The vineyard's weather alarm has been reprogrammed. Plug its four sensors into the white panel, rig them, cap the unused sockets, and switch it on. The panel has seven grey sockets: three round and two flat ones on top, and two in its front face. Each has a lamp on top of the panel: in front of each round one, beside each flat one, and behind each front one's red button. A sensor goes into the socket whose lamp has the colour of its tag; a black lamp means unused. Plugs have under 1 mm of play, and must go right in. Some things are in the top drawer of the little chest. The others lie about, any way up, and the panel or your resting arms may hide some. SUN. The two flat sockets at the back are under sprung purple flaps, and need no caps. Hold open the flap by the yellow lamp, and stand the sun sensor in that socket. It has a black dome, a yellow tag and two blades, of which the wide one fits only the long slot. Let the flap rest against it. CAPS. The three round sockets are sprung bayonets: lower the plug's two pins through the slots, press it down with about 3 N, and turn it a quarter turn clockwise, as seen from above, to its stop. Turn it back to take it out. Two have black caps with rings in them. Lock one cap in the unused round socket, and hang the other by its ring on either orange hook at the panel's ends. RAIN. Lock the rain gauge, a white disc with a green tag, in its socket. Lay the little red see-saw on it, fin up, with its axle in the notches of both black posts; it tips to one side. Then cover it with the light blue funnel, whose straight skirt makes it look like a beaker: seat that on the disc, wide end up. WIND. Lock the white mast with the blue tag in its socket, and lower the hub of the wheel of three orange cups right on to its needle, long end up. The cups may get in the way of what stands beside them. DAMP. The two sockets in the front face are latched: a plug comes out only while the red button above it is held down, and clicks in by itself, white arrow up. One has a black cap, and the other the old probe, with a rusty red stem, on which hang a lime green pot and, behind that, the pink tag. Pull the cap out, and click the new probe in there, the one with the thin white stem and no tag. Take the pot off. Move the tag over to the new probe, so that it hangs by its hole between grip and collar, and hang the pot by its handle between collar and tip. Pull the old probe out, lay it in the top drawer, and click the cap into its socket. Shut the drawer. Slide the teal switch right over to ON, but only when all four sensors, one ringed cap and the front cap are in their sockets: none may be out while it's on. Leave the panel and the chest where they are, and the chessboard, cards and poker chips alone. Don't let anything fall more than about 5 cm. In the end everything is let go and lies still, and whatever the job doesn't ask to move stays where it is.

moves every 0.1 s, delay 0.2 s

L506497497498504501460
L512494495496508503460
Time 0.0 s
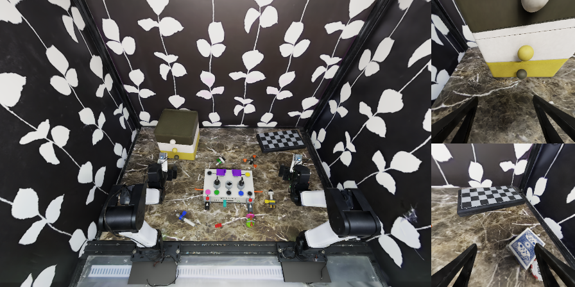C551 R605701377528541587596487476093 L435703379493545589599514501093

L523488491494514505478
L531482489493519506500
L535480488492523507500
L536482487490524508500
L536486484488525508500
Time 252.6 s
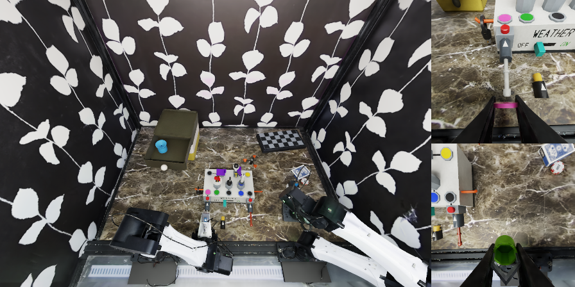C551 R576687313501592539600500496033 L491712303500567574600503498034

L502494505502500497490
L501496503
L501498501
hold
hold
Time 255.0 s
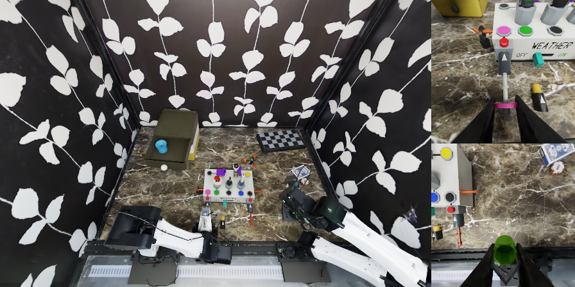C551 R576687313501592539600500496033 L492710309502565576600500497034

L503498506
L503498506
L502499506
L503499506
L504499507
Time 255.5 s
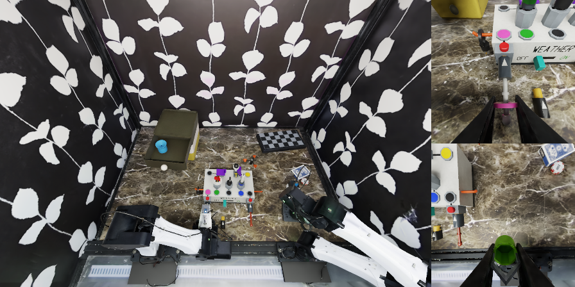C551 R576687313501592539600500496033 L492710311502565576600500497034

L504499505
L504498506
L504498506
L503498506
L504499506
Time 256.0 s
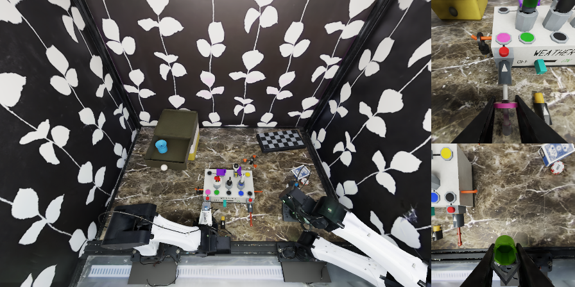C551 R576687313501592539600500496033 L492710314502565576600501497034

L504499506
L504499505
L504499505
L504499506500500498490
L503499505
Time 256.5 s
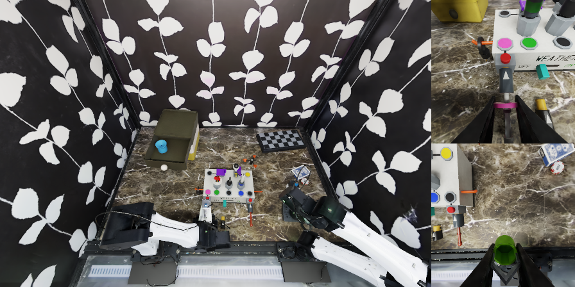C551 R576687313501592539600500496033 L492710317502565576600501497034

L504499502
L504500500
L504502500
L503505500
L503505500
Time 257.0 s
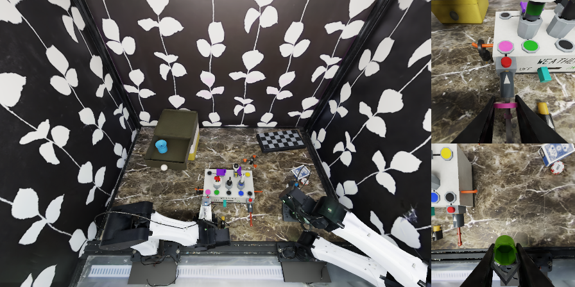C551 R576687313501592539600500496033 L491710318501565576600502497034

L503504499
L504503499
L503503499
L503503499
L503503499
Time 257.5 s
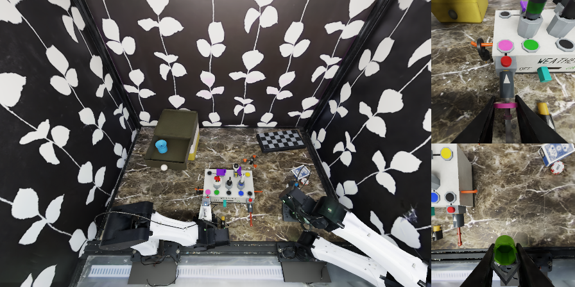C551 R576687313501592539600500496033 L492710318502564576600501497034

L502503499
L502502499
hold
hold
hold
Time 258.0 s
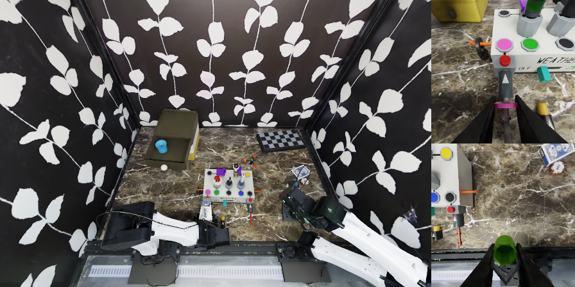C551 R576687313501592539600500496033 L492711318502564576600500497034

L501500499499500500518
L500500500499500500518
L500500500499500500513
hold
hold
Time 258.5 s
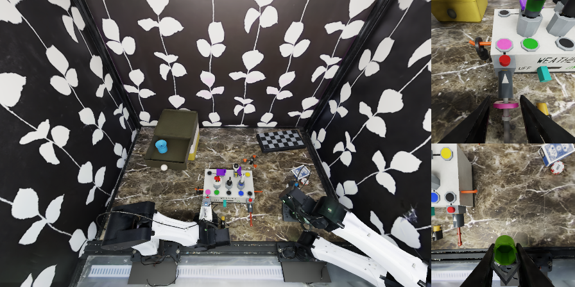C551 R576687313501592539600500496033 L492711318502564576600500497050

hold
L498495493
L496489486500499500500
L498480477
L502472471500500498500
L492465487500496498521
L478462505500491499521
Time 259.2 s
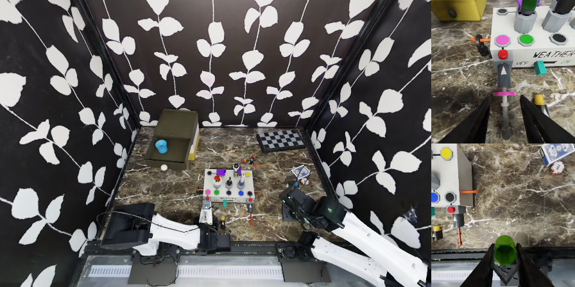C551 R576687313501592539600500496033 L493709313503565576600501495050

L474470514500490501511
L474472519499491502500
L475474522498492503500
L475470527498492502500
L482475520499495502500
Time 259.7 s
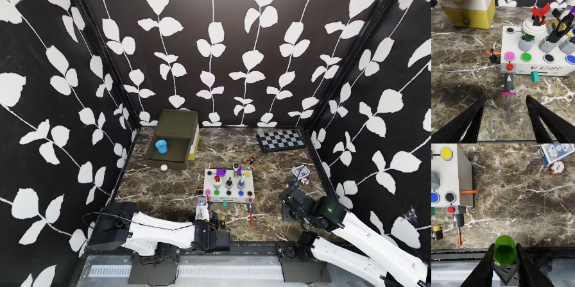C551 R576687313501592539600500496033 L489697315499566575600497505071

R493501498 L483476519498497503500
R485502497 L482476521498496504500
R479504495 L479471526498494502500
R484503498500502499490 L485475519498497501500
R478502498501504500490 L485476519498498501500
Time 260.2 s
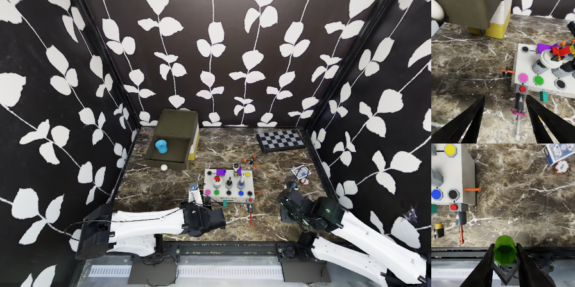C551 R574688311500593538600500499033 L481688325489567573598497517071

R471502498502505501490 L484475521497497502500
R461502495502504502490 L481470526498495501500
R468500499502505503490 L487474519498497500500
R467499499503506504490 L487475518498498500500
R465500498503505504490 L485475520498497500500
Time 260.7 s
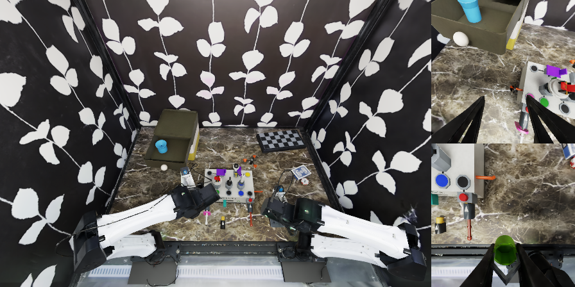C551 R563692308503594535600496502033 L473678335481569570596498528071

R459500495503503504490 L481470526498495500500
R468500498502504503490 L488476520499497500500
R467500498502504503490 L489478520498497501500
R465500496502504503490 L487479521497497501500
R458502494502502503490 L482473527497494500500
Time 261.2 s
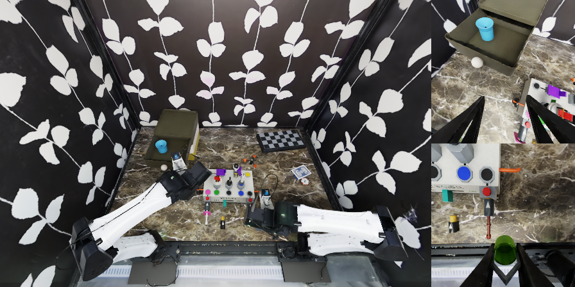C551 R550694306504594535600496499033 L466668344476570567593497537071

R467502496502502502490 L487477520498496500500
R467502496502503502490 L488480521498497500500
R464502494501502502490 L485483522497496500500
R457503492 L480481529497494500500
R455505492 L480485532498493499500
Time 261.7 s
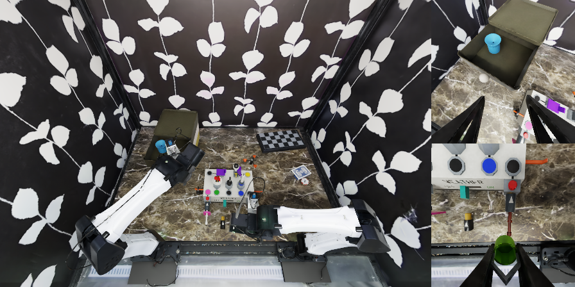C551 R537696303503594534600497498033 L460660353470572563589498545071

R455505491 L481492532498493499500
R456505491 L481497531497493499500
R457506490 L480504533498493499500
R458506490 L480508534499493499500
R458507490500501500490 L480513535499492498500
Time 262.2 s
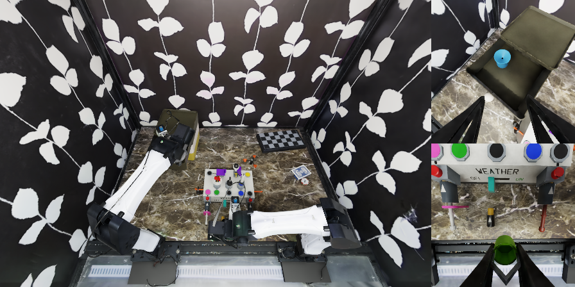C551 R519699300502594535600499499033 L450657366462574555582500557071

R473505493 L489506528501495498500
R476506493 L489506530503495498500
R475506491 L487507532503494498500
R465508488 L481511538503492498500
R475509490499500497490 L486510532503494498500
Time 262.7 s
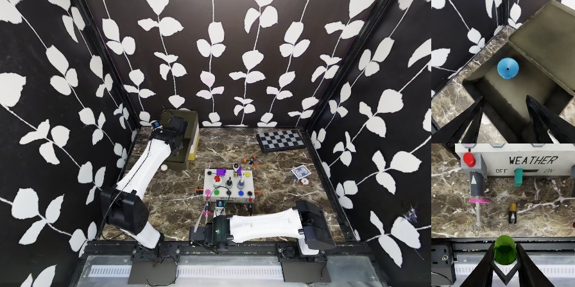C551 R504701297499594535600501498033 L442663375456577546575503565071

R484519496499501496490 L494504521504497498500
R491527502499501495490 L501495512505500498500
R491528503499501496490 L503491509505500498500
R491528507 L502492508505500498500
R493523510 L502492508504500499500
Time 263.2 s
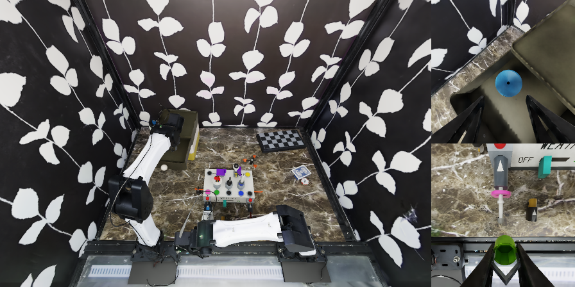C551 R494706295500594535600501498033 L437668382454578542571504570071

R494520512499500501490 L502494507504500499500
R498519510 L501494506503500499500
R503517508499499497490 L501497504
R505514508499498496490 L501499503
R507511508499499495490
